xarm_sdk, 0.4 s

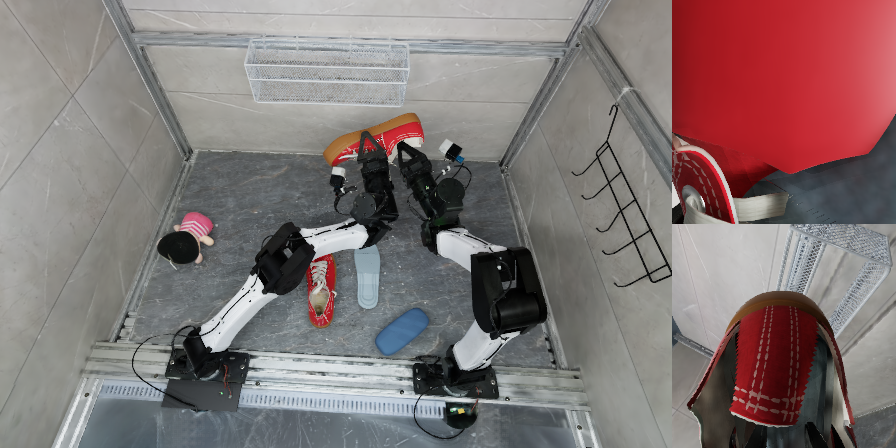R 466 -149 329, 83 48 28, 42 -20 -89, 22. L 485 -67 320, 89 27 37, -42 16 89, 86. Camera -174 -27 938, 56 3 -83, 6 -100 0
right.set_servo_cartesian([465.9, -149.1, 328.8, -72.2, -21.3, -66.6])
right.set_gripper_position(202)
left.set_servo_cartesian([485.1, -66.9, 319.9, 67.3, 14.8, 101.1])
left.set_gripper_position(777)

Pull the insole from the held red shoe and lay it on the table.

right.set_servo_cartesian([472.5, -142.4, 342.3, -71.8, -21.5, -66.8])
right.set_gripper_position(209)
left.set_servo_cartesian([484.4, -65.8, 322.7, 67.0, 15.3, 100.6])
left.set_gripper_position(409)
